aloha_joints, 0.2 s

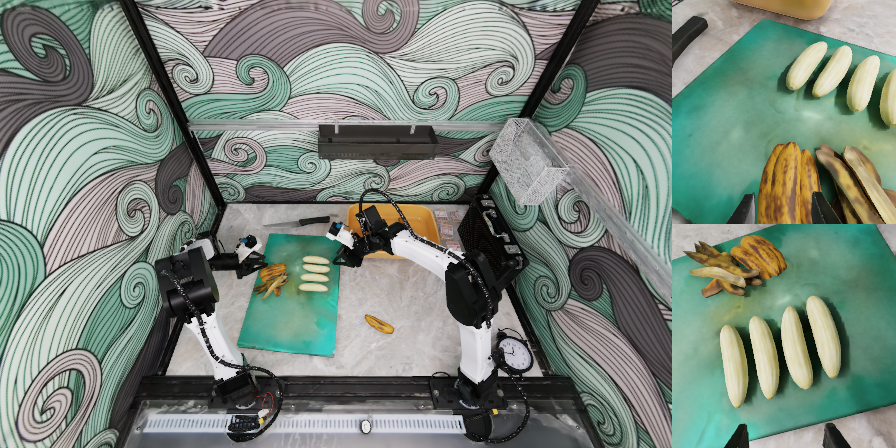R joints 34 118 92 -31 -32 -24, 373 52 128, 10 70 -70, 94 -30 -17, 40. L joints 24 117 75 -49 59 90, 387 314 81, 34 -79 -51, -92 -39 1, 30. Camera -134 62 892, 65 0 -76, 0 -100 0
[0.420, 2.037, 1.308, -0.853, 1.032, 1.571, 0.32, 0.590, 2.052, 1.605, -0.541, -0.561, -0.425, 0.43]

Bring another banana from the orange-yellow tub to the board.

[0.418, 2.029, 1.308, -0.856, 1.036, 1.569, 0.33, 0.536, 2.032, 1.612, -0.561, -0.541, -0.437, 0.43]
